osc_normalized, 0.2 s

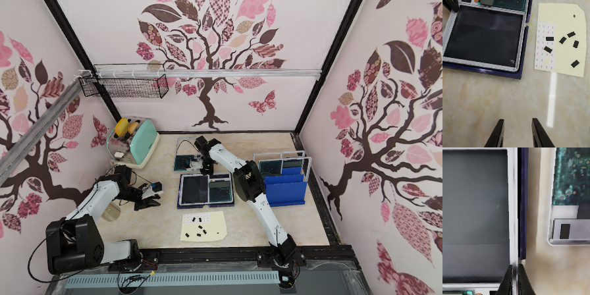R 399 28 40, 1 23 -97, 100 3 2, 6. L 217 231 109, 10 -59 -80, -98 -18 1, 29. Camera -127 -62 892, 64 0 -77, -2 -100 -1

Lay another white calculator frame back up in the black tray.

[0.004, 0.003, -0.010, 0.000, 0.000, 0.000, 1.00, 0.000, 0.000, 0.000, 0.000, 0.000, 0.000, 0.38]
